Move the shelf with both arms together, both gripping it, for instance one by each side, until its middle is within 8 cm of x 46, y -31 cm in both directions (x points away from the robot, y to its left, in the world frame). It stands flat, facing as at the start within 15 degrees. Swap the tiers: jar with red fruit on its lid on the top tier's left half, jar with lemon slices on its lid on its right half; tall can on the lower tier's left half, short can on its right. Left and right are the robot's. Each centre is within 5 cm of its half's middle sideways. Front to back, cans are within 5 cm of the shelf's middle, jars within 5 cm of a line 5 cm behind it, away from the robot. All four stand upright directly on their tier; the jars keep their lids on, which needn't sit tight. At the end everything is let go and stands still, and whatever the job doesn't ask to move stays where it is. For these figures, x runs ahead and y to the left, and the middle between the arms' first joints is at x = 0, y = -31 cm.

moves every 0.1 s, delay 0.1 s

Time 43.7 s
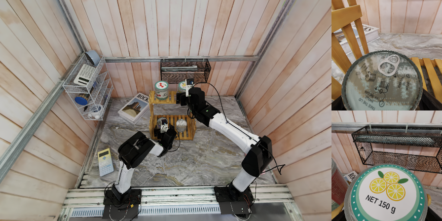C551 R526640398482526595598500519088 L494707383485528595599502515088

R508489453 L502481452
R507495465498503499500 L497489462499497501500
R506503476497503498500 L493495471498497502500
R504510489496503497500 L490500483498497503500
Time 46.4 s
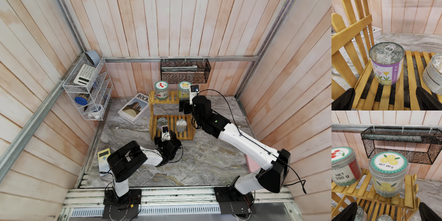C551 R529636382483527595598499518088 L495701367484528595599502517088

hold
hold
hold
hold
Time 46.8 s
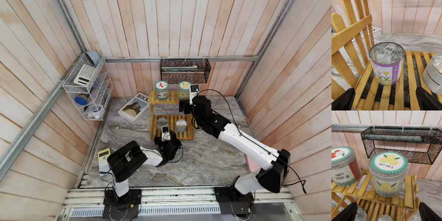C551 R529636382483527595598499518088 L495701367484528595599502517088

hold
hold
hold
hold
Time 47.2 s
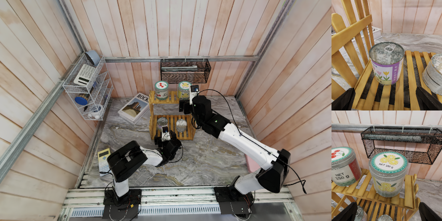C551 R529636382483527595598499518088 L495701367484528595599502517088

done
